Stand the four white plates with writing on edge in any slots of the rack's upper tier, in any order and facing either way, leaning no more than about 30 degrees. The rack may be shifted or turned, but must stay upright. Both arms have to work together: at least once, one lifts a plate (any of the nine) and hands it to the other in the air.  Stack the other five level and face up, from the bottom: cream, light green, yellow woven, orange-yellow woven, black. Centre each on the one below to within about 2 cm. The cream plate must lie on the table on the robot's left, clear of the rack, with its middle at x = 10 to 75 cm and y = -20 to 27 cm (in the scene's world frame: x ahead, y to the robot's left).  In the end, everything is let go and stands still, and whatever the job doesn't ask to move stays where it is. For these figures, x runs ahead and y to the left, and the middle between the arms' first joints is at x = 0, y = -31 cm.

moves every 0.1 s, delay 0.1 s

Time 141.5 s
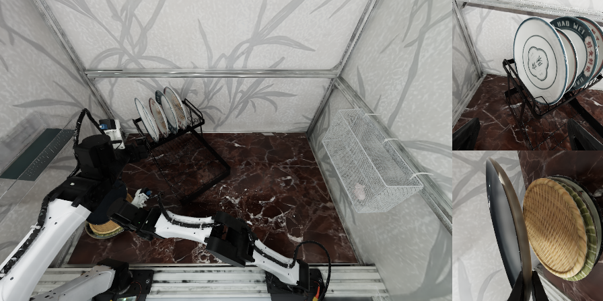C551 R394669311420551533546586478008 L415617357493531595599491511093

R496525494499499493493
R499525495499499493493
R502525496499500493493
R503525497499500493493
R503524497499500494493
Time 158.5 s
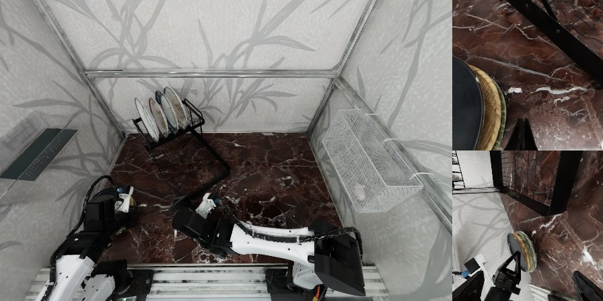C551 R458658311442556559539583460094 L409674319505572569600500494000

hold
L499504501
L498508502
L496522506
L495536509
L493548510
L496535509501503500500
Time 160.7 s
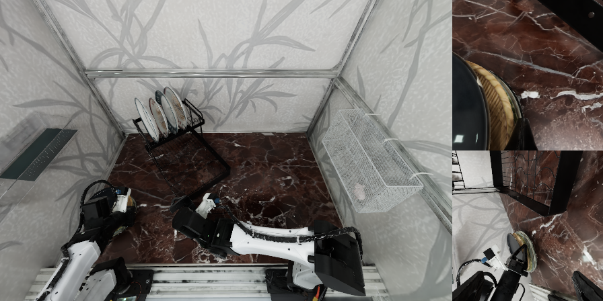C551 R458658311442556559539583460094 L401684323505572569600499493000

L480483495
L483497492496501499500
L491502494497505498500
L494502496498507498500
L493499498500506498500
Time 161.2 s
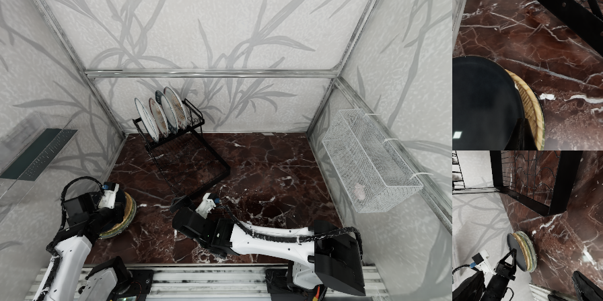C551 R458658311442556559539583460094 L392678323501573568600500498000

L493495500501506499500
L497495502502506498500
L499497501502506498500
L500498501502505498500
L499497501502505498500
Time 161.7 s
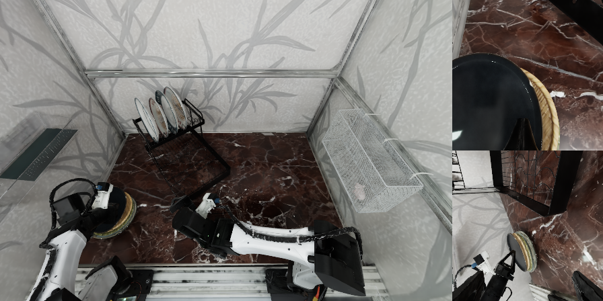C551 R458658311442556559539583460094 L387678322502574568600500497000

L498496502501504498500
L499496502502504499500
L503497501502504498500
L505498500502504498500
L506498501501503498500
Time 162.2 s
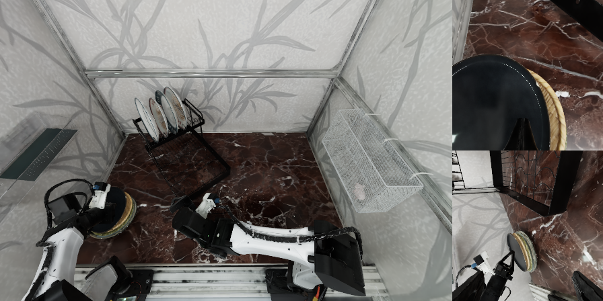C551 R458658311442556559539583460094 L385677322503573568600500496000

L506498501501503498500
L506498501501503498500
L505498500501502498500
L504498501
L502499501
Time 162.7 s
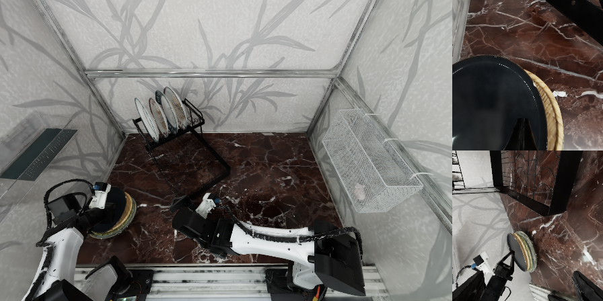C551 R458658311442556559539583460094 L386677322505573568600499494000

hold
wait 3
L500502500
L500505500
L501513500
L501522500
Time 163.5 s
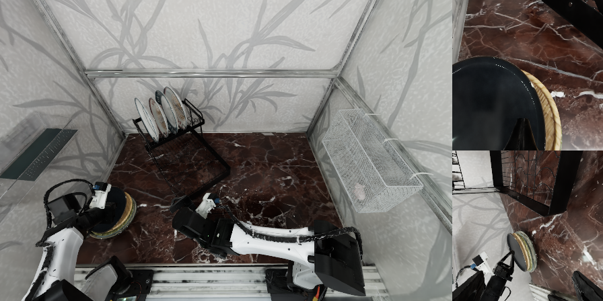C551 R458658311442556559539583460094 L386677323506572569600499493000

L502527499
L503527498
L503516500
L503510500
L508507499
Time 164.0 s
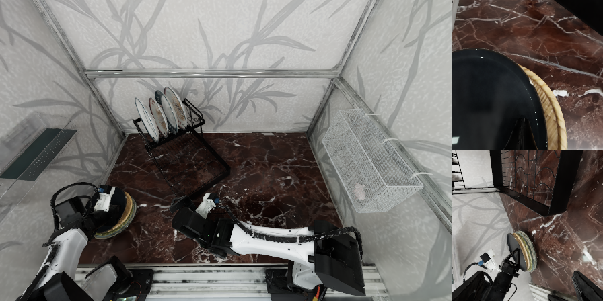C551 R458658311442556559539583460094 L387683323507572569600499492000

L512507497
L515507495
L515507495498496500500
L512509494498495499500
L509511493497495499500
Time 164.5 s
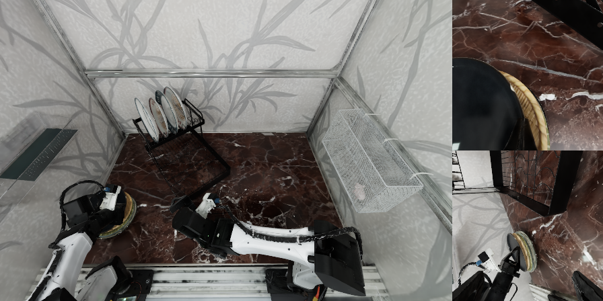C551 R458658311442556559539583460094 L393682324508571570599500489000

L504512493497494499500
L501511493497495499500
L498510493497495500500
L497509494497496500500
L494500494497496500500
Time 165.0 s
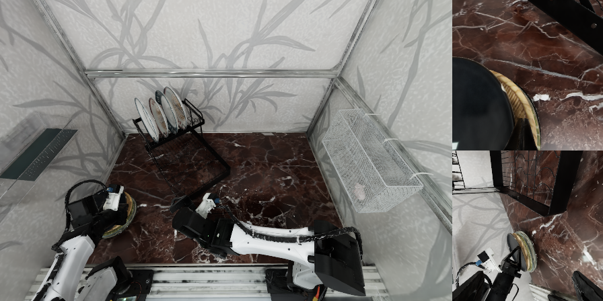C551 R458658311442556559539583460094 L395682324508571570599499490000

L491491494497496500500
L493474495498497500500
L495460496
L504454492500499500540
L510456485499498499540
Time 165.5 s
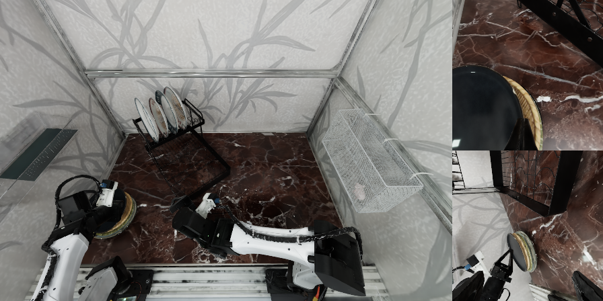C551 R458658311442556559539583460094 L393672324505570571600501492007

L514460480497498498540
L515462479496497497540
L511475482495496497540
L507486484495495497529
L502500487494495497513
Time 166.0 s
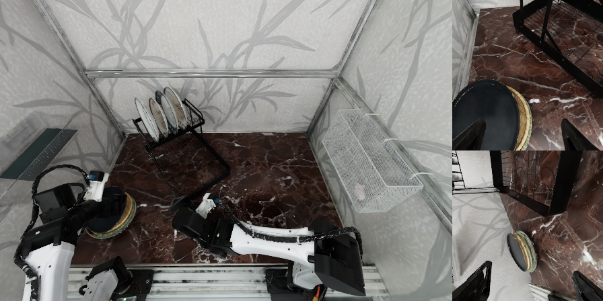C551 R458658311442556559539583460094 L397652320506567574600502491085

L500505491495495498505
L498505495497496499500
L497503497498496500500
L497503498499497500500
L496502498499497500500
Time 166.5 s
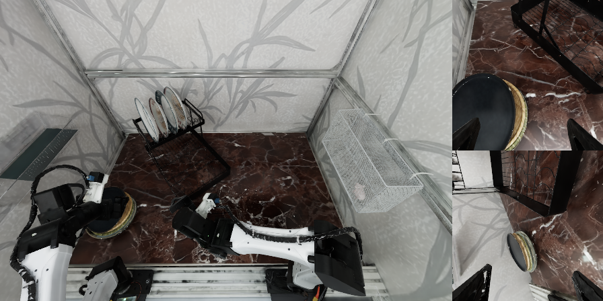C551 R458658311442556559539583460094 L399652318506570572600499492093

L497502498
L498502499
L499501499
L499502499
hold
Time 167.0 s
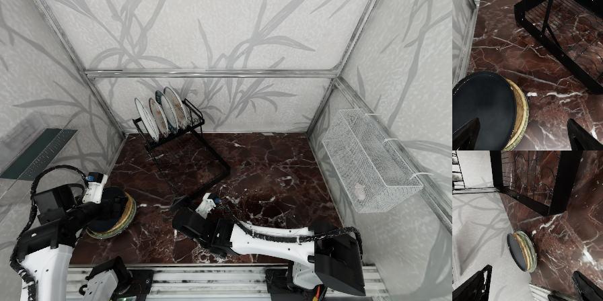C551 R458658311442556559539583460094 L398652318505570571600499495093

hold
hold
hold
hold
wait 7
L494503501502499500460
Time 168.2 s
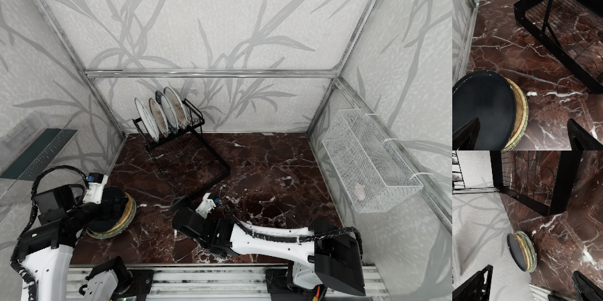C551 R458658311442556559539583460094 L398652318505570571600499495093

L489507502504498500460
L479516501507496501460
L474521502510496502460
L474520504512497503460
L473516505513499503474
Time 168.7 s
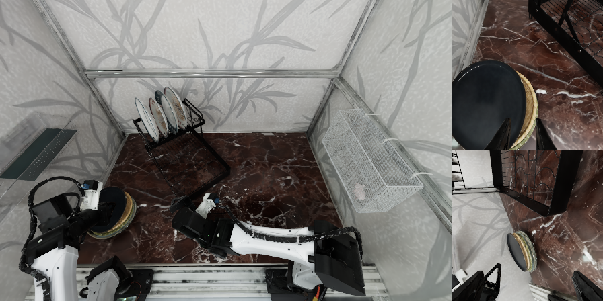C551 R458658311442556559539583460094 L391661315499569573600497505017

L471512506514500505491
L468513505513499505500
L466511505512500505500
L462507505511499505500
L458502505511499506500
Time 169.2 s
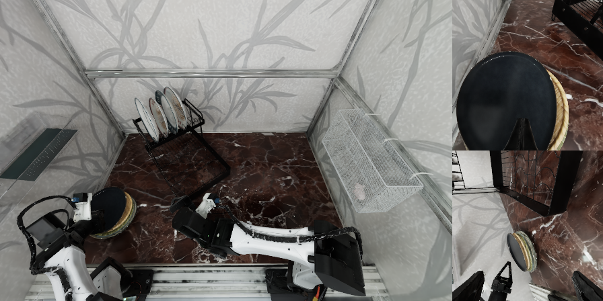C551 R458658311442556559539583460094 L378672313491561578599495515000

L457497506509499507500
L455492507507500507500
L454489508506499507500
L450485512505499508500
L448485514504499509500
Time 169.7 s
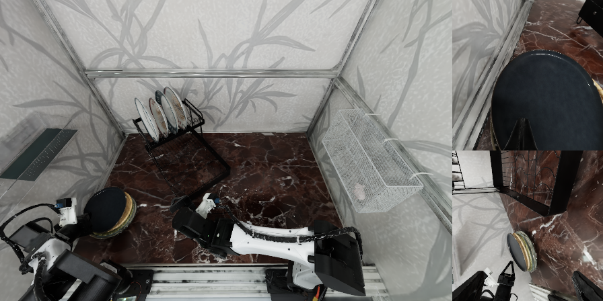C551 R458658311442556559539583460094 L362677313487559580597492522000

L450490514502499507500
L459501512501499506500
L467511510500499506500
L479518507500499506500
L486519505500500506500
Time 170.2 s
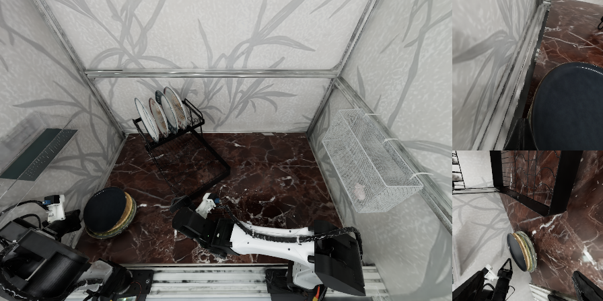C551 R458658311442556559539583460094 L349680317484559579597494524000

L492513503500500506500
L494508501500500504500
L495501501500500504500
L497500502500500503500
L505502501
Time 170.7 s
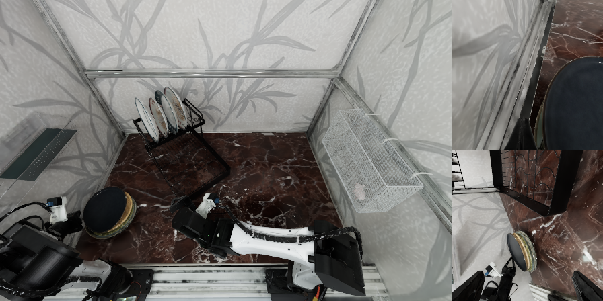C551 R458658311442556559539583460094 L346684317482558579597497525000

L511502500
L515500500
L513496501
L508496502
L509498502
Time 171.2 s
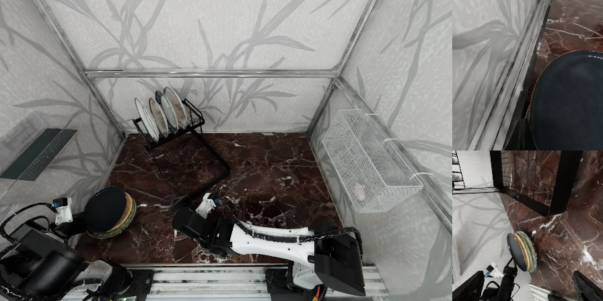C551 R458658311442556559539583460094 L351685316480559579597499525000

L510499502
L512500502
L513500502
L513501502
L513501502
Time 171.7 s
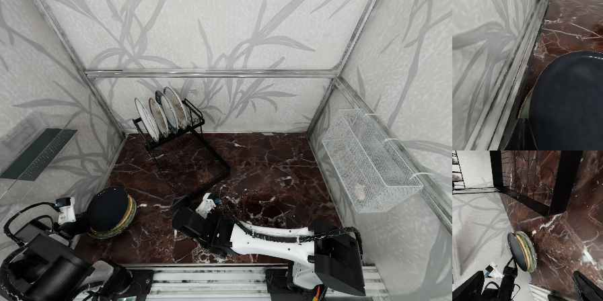C551 R458658311442556559539583460094 L353684316479558579597501525000

L511501502
L509501502
L506500502
L506500502
L505500502
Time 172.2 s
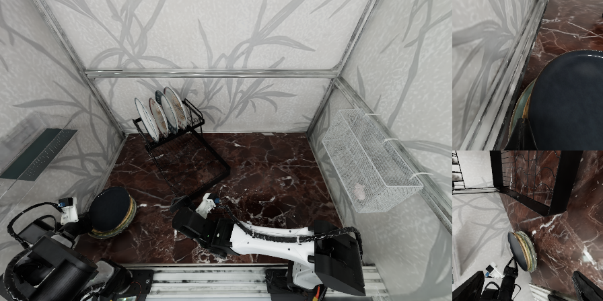C551 R458658311442556559539583460094 L355685316479558578597501526000

L505500502
L505500502
L505500502
L504500501
L503500501
hold
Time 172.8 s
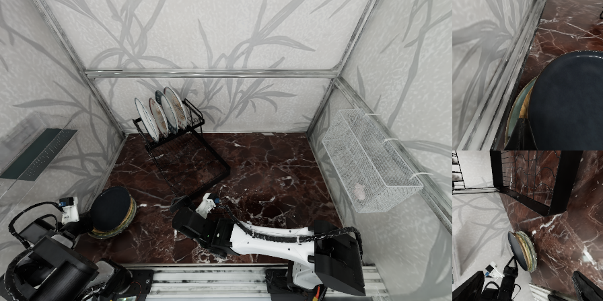C551 R458658311442556559539583460094 L356684317480559578597500525000

hold
L500500500
L499500500
L495499501
L491499501
L489492501501501500500
L486485501502501501500
L490471501503502503500
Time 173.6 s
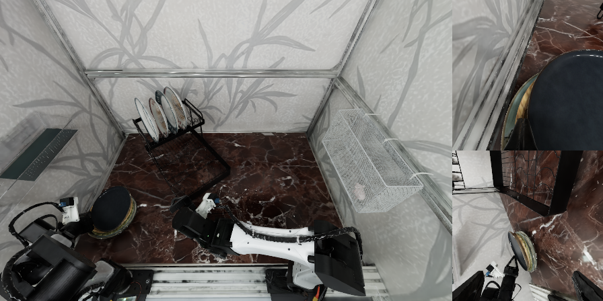C551 R458658311442556559539583460094 L357685317483559579597496524000

L494463499504502505500
L509464497504503505500
L522470495504503505500
L523482495503502503500
L529491496500503501500
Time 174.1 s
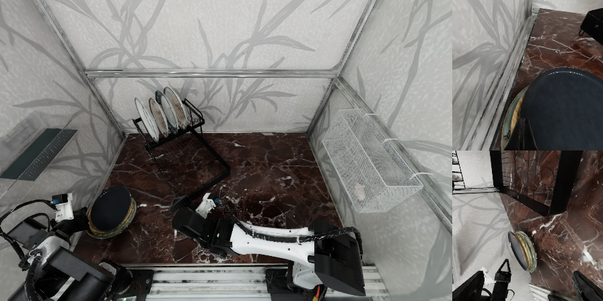C551 R458658311442556559539583460094 L361673317484552584598498520000

L534497499498504498500
L536495500498504499500
L534491501497503499540
L530489502494501499540
L526488503493500499540
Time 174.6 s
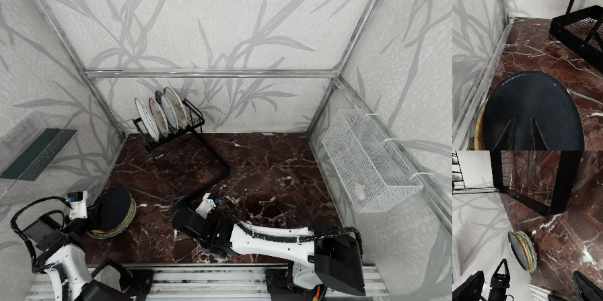C551 R458658311442556559539583460094 L378668318494550586600498507026

L527477505491500501540
L528464506491500503540
L528458504490501504529
L525460500489499504513
L513473495489496503505
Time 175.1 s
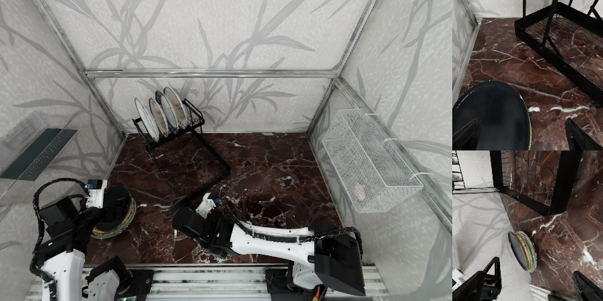C551 R458658311442556559539583460094 L398656322509557582600497491091

L505485494490494503500
L492496495492491503500
L488497498495492504500
L486494501498493505500
L486490503501494505500
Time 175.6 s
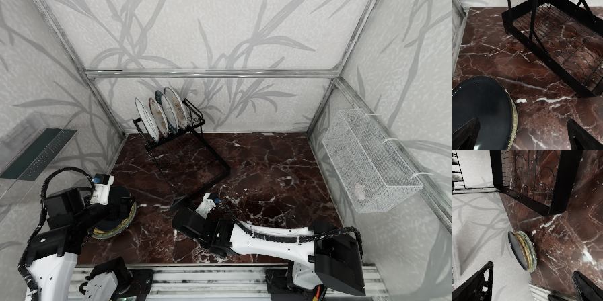C551 R458658311442556559539583460094 L404653319511565575599495490093

L487488505502494505500
L487488505503495505500
L489489505503496505500
L492494504502497503500
L495496503502499502500
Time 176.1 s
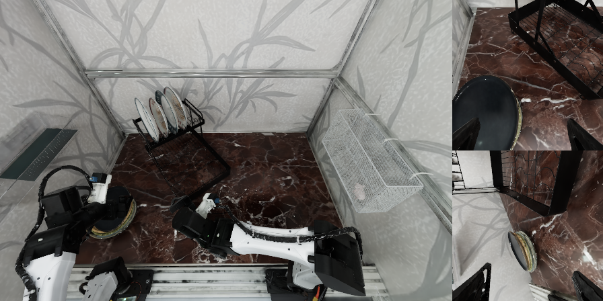C551 R458658311442556559539583460094 L402651319506565575600498494093

L497497503
L499497502
L500497502
L500498501
hold
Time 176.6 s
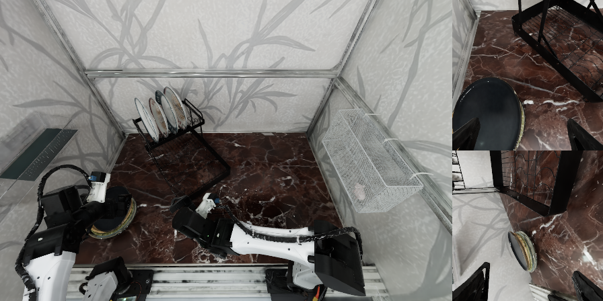C551 R458658311442556559539583460094 L401651320505564576600499495093

hold
hold
hold
hold
hold
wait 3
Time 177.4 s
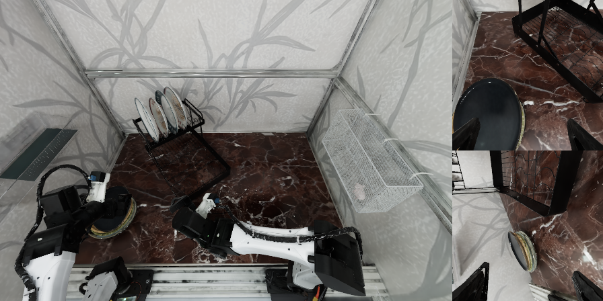C551 R458658311442556559539583460094 L401650320505564577600499494093

hold
hold
hold
hold
hold
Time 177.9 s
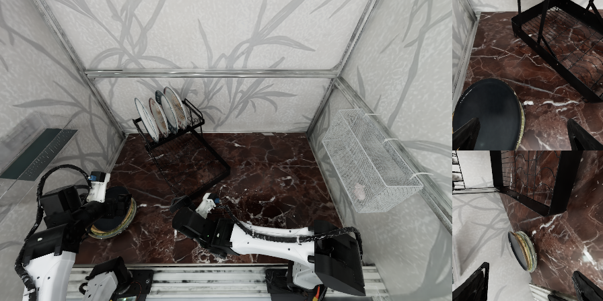C551 R458658311442556559539583460094 L401650320505564577600499494093

done
